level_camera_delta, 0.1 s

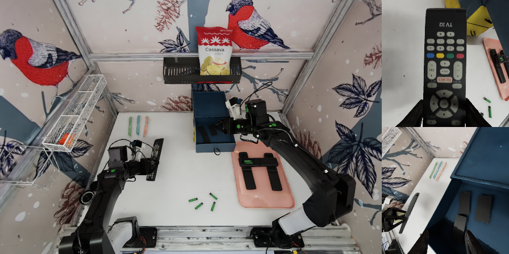R 119 591 502, -71 51 48, 70 53 48, 47. L -182 731 392, 54 63 56, 83 -51 -24, 48. Camera 880, -1 77 64, 100 1 0

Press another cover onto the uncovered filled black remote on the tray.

R503515513495504485499 L469521504492497515482
